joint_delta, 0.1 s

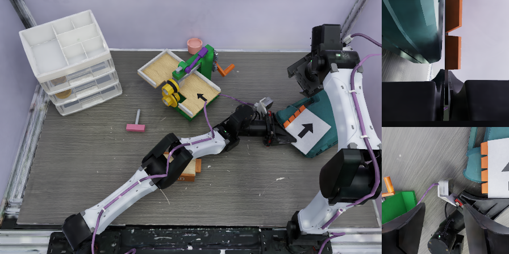R joints -2 97 98 -58 11 54, 414 -321 237, 53 -19 -82, -75 -56 -35, 49. L joints -53 171 134 34 38 -89, 314 -334 64, -2 -100 -4, 3 -4 100, 3. Camera -153 4 980, 49 -1 -87, -1 -100 0

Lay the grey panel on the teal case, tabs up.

L499518527529514498497
